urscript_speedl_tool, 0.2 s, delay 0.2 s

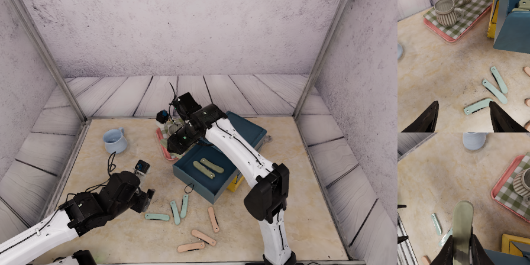R -99 634 485, -55 82 17, 52 18 83, 23. L -192 698 363, 25 69 67, 89 10 -44, 61. Camera 890, -1 75 66, 100 1 0

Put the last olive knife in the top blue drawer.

speedl(in_tool([-0.134, 0.057, -0.063, 0.03, -0.15, 0.33]), a=5) # right
rq_move(208) # right
speedl(in_tool([-0.035, 0.192, 0.017, -0.40, 0.17, 0.10]), a=5) # left
rq_move(88) # left
